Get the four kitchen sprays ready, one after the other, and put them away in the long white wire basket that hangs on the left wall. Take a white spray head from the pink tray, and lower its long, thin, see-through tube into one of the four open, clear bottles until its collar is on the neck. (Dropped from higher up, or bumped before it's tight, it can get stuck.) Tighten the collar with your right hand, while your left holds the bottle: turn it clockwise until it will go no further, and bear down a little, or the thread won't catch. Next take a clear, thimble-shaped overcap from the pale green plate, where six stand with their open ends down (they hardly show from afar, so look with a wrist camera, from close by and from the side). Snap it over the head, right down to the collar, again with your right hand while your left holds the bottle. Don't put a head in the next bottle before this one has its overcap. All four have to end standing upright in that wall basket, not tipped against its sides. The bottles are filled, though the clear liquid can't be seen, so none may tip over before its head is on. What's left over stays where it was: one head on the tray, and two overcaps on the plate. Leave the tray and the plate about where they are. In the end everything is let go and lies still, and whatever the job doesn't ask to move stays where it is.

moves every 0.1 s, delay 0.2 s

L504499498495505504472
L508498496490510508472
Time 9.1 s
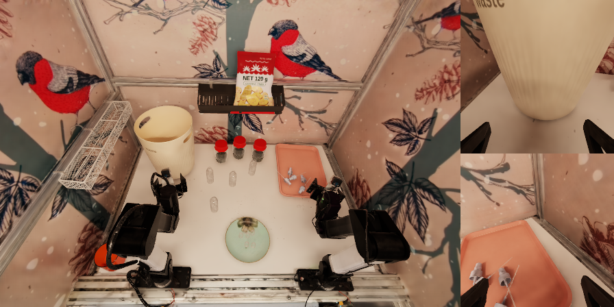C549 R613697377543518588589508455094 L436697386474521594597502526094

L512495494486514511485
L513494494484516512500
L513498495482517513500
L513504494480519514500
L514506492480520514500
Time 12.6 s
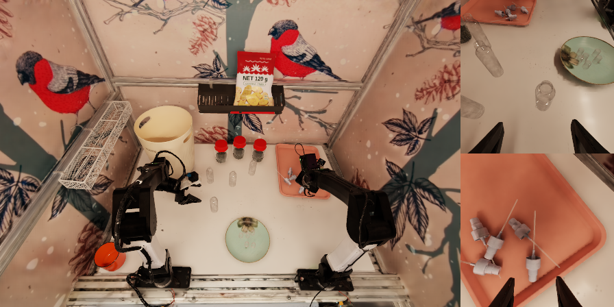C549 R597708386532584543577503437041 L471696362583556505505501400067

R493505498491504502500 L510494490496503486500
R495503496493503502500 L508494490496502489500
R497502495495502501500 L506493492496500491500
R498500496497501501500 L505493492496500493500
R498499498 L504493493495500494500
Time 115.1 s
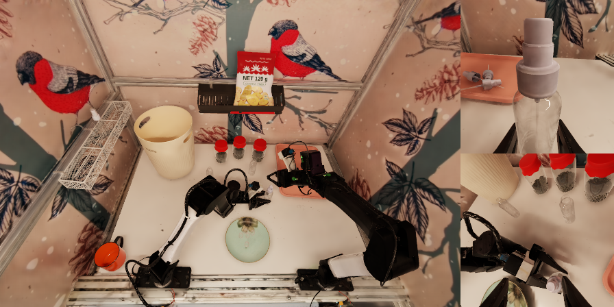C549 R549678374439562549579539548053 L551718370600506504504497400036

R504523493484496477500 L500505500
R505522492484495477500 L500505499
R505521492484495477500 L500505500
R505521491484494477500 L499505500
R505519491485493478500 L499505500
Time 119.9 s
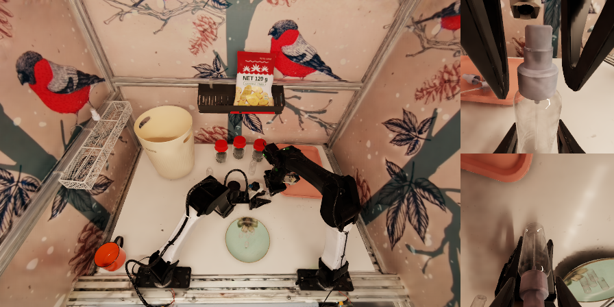C549 R548702372493600497529499404040 L552719370600505504504499400036

R501492503512417501500 L499503499
R501492502512415501500 L499503499
R500492501512414501500 L499503499
R500492501512414502500 L499503499
R501493501512413502500 L499503499
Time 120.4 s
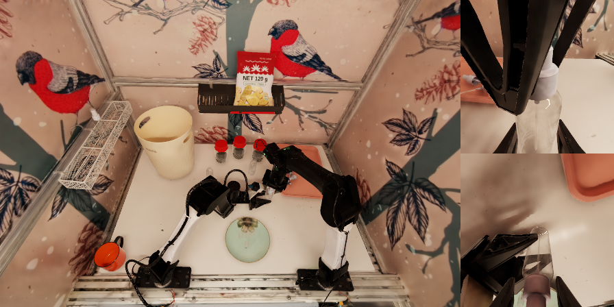C549 R549702372493600500594506468041 L552718370600505504504500400036

R501493501509437502500 L499503499
R501493501507461502500 L499503499
R501496501505481502473 L499503499
R500499500504490502473 L499502499
R500498500501519502485 L499503499
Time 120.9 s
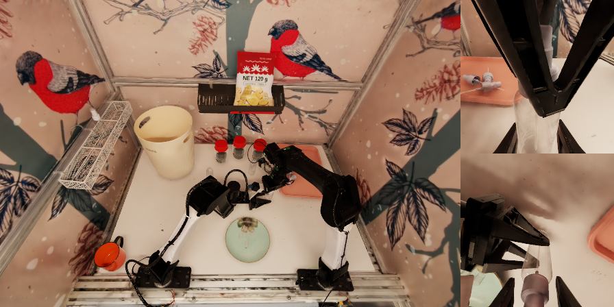C549 R550702371491600500589508546035 L552718370600505504504500400036

R501498499497545502490 L499502499
R502498500495567502490 L499502499
R502498500493579502490 L499502499
R501498499493585502490 L499502499
R501498499492589503490 L499502499
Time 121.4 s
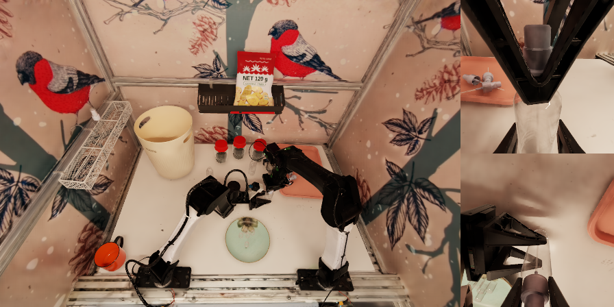C549 R550702372492600501599507515025 L552718370600505504504499400036

R499498499492593504490 L499502499
R500500500500500500490 L499503499
R500500500500500500490 L499503499
R500500501501494500490 L499502500
R501500502 L499503500
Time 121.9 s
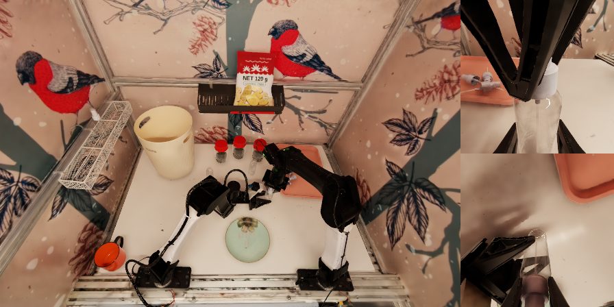C549 R550702372496600501591504459025 L552718370600505503503499400036

R501500502 L499503499
R501500502501500501516 L499502500
R501500502501500501516 L499503500
R501500502501500500512 L499503500
L499502500
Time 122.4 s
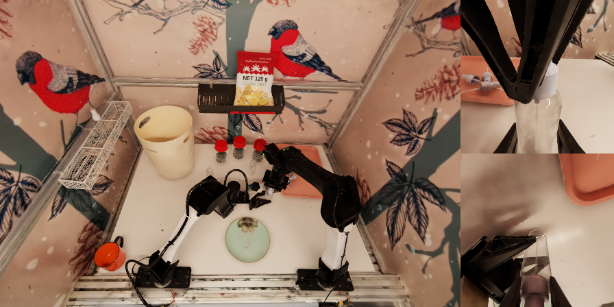C549 R550702372496600501592504461028 L552719370600505503503499400036

L499502500
L499502500
R500485500 L499502500
R500470499 L499502500
R500458498 L499502500
R500453494 L499502500
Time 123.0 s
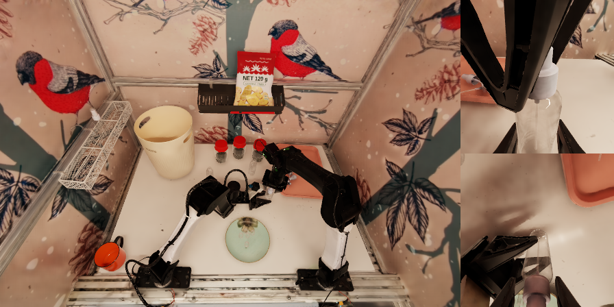C549 R549702373496600502592505462039 L552719370600505503503499400036

R497468476499497497500 L499502500
R493480460499494495500 L499502500
R492489457500493494500 L499502500
R491491457503493494500 L499502500
R492494462506494495500 L499502500
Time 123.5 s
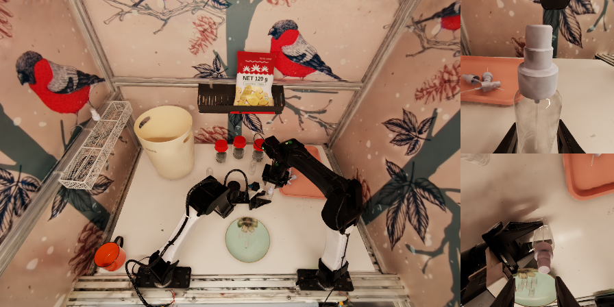C549 R546690369496600503594505467039 L552719370600505503503499400036

R491500461507494495500 L499502500
R492499472508496497500 L499502500
R490501476509497498500 L499502500
R488504477510497498500 L499502500
R486508472511495498500 L499502500
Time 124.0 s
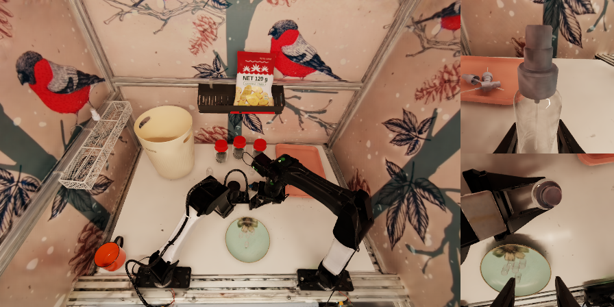C549 R541691351502600505598499480039 L552719370600505503503499400036

R487504477509496499500 L499502500
R487506481510497500500 L499502499
R485510483511498501500 L499502500
R484516478511497500500 L499502500
R485511482510497501500 L499502500
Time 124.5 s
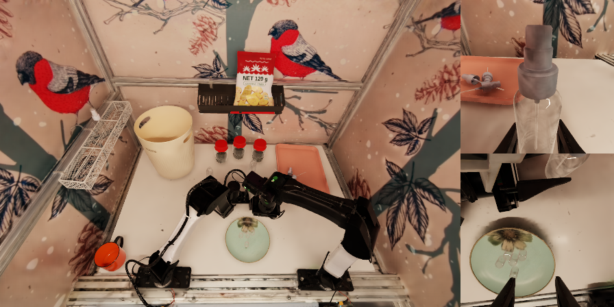C549 R536697340504599512599497490039 L552719370600505503503499400036

R484511486510498502500 L499502499
R483513487511498503500 L499502500
R482517484511497503500 L499502500
R484513486510498503500 L499502500
R485511491509499504500 L499502500
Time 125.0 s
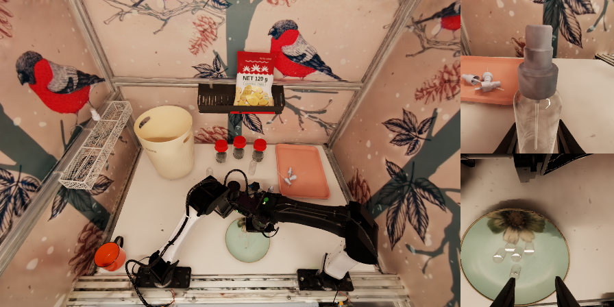C549 R530705330504598519600496498039 L552719370600505503503499400036

R487511495509500503500 L499502500
R489512495508500502500 L499502500
R490512495506500501500 L499502500
R493511497505501501500 L499502500
R495509498505501500500 L499502500
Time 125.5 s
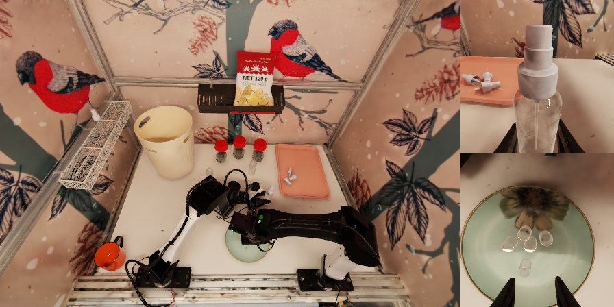C549 R524711322500597526600499506039 L552719370600505503503499400036

R497508498505501500500 L499502500
R497508498505501500500 L499502500
R498508498504501500500 L499502500
R498508498504501499500 L499502500
R499506499504501499500 L499502500
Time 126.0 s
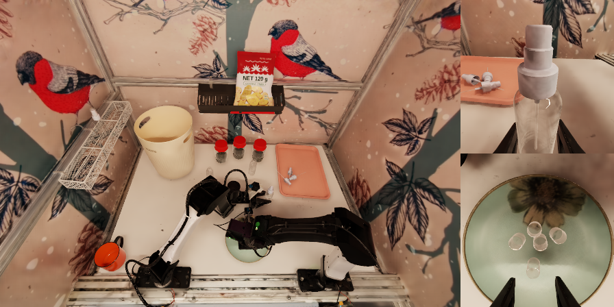C549 R522714320498596528600500508039 L552719370600505503503499400036

R501504500504501499500 L499502500
R503502502503502499500 L499502499
R503502503503502499500 L499502500
R503501503503502499500 L499502499
R503501503503502499500 L499502500
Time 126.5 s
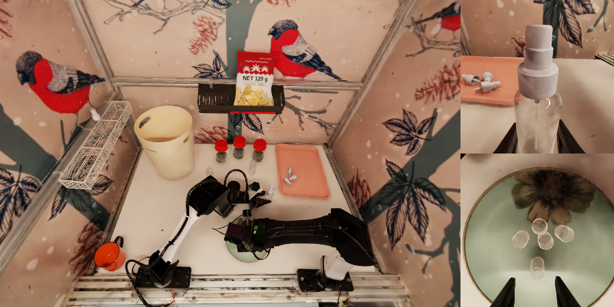C549 R521716319497596529600500509039 L552719370600505503503499400036

R504501502502502499500 L499502499
R503501501 L499502499
L499502500
L499503500
L499502500
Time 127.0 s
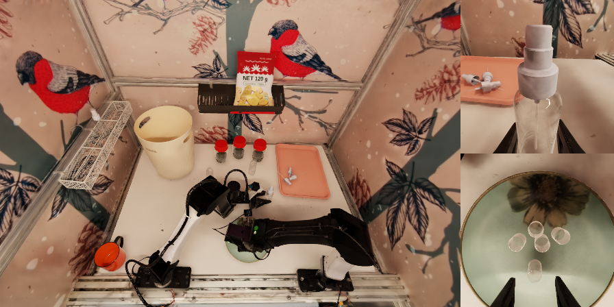C549 R521717320499595532600499507039 L552719370600505503503499400036

R500502499 L499502500
R500503499 L499502500
R500506499 L499502500
R499509499 L499502500
R499507500 L499502499
R499507500 L499502500
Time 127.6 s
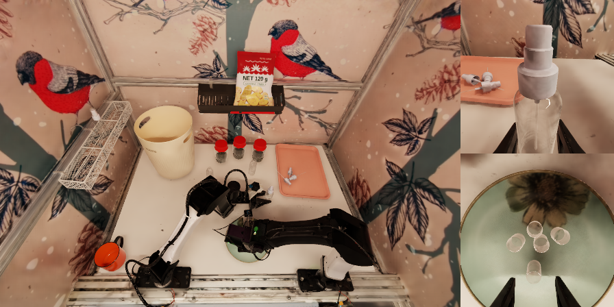C549 R522718320499595532600499507039 L552719370600505503503499400036

R498507500 L499502500
R498507500 L499502500
R498508500 L499502500
R498508500 L499502500
R498505500 L499502500
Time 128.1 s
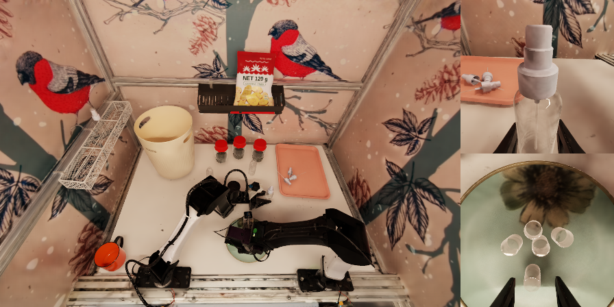C549 R522721319499595532600498507039 L552719370600505503503499400036

R498503500 L499502500
R498500501 L499502500
L499502500
L499502500
L499502500
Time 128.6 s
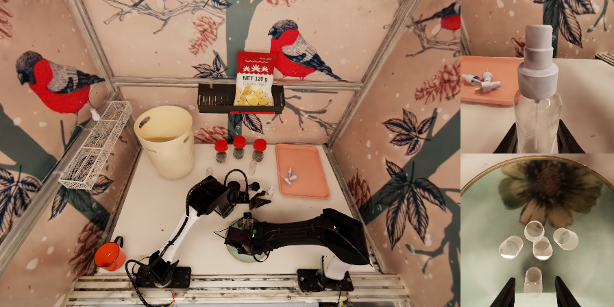C549 R522722319499595532600499507039 L552719370600505503503499400036

L499502499
L499502500
R500500500500499500468 L499502500
R500500500500499500468 L499502500
R500500500500500500484 L499502499
R500500500500500500493 L499502499
R500500500500500500493 L499502500
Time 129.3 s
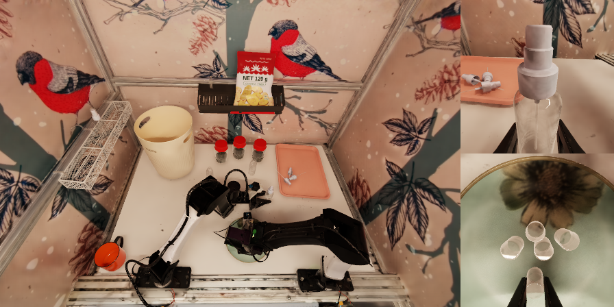C549 R521722319499595532600499507016 L552719370600505503503499400036

R500500500500500500492 L499502500
R500491500 L499502499
R501482500 L499502500
R503471504499499499490 L499502500
R504460509498497499490 L499502500
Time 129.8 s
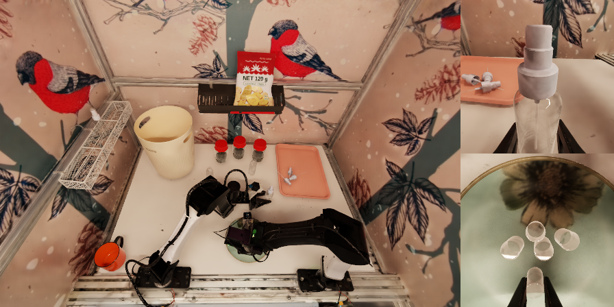C549 R522722319499595532600499507016 L552719370600505503503499400036

R510448519496494499490 L499502499
R520444526494492497490 L499502500
R529444531491489494490 L499502500
R533446531489486492490 L499502500
R535450533487483492490 L499502500
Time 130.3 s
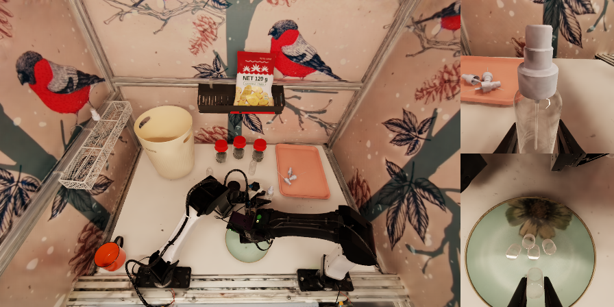C549 R524709327501595530599496509016 L552719370600505503503499400036

R535454533486481493490 L499502499
R532464531486481494490 L499502500
R527475527486480495490 L499502500
R522483522486481496490 L499502500
R519487523486482498490 L499502500
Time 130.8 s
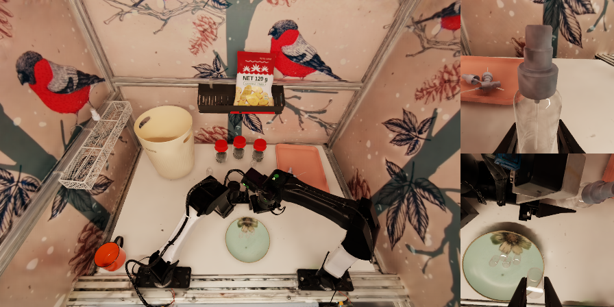C549 R535692345504598522598492520016 L552719370600505503503499400036

R517488527487483500490 L499502500
R516489529488484502490 L499502500
R514493528489486503490 L499502500
R511495523491487503490 L499502500
R507496517492489504490 L499502500
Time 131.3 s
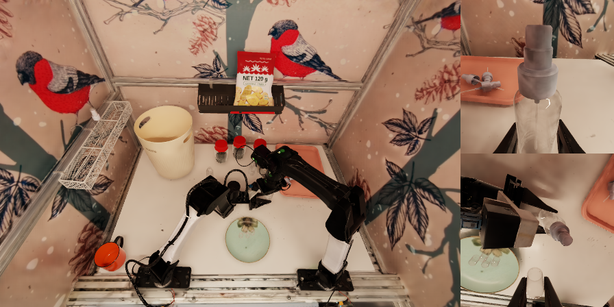C549 R544687361506599509592491537016 L552719370600505503503499400036

R505496512493491504490 L499502500
R502495507494493504490 L499502500
R501496506495496503490 L499502500
R500497505496498503490 L499502500
R500498505497500503490 L499502500
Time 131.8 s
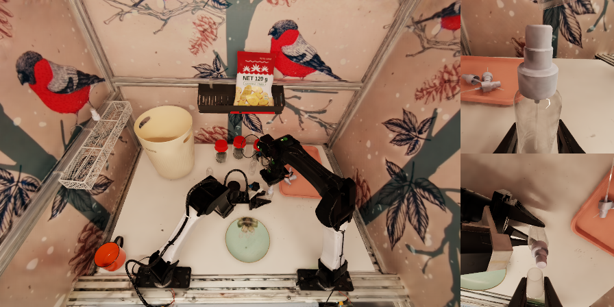C549 R548687370504600503588495546016 L552719370600505503503499400036

R500499505497501503490 L499502500
R500498506498501503490 L499502500
R499498507498501503490 L499502500
R499498506498501503490 L499502500
R499498503498500503490 L499502500
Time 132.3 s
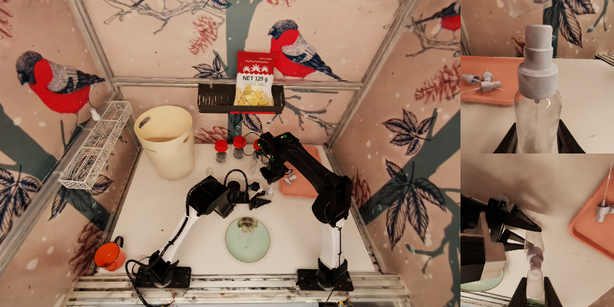C549 R548688373504600502588495546016 L552719370600505503503499400036

R499497500498500503490 L499502500
R499496499498500503490 L499502499
R499496498498500503490 L499502500
R499496498498500503490 L499502500
R498496498498500503490 L499502499
R498497499499500503490 L499502500
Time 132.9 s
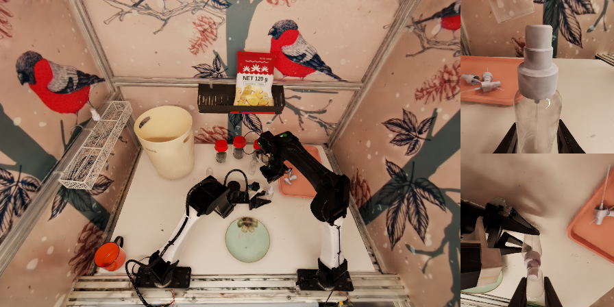C549 R549688375504600502589496546016 L552719370600505503503499400036

R498498499 L499502500
L499502500
L499502499
L499502500
L499502500
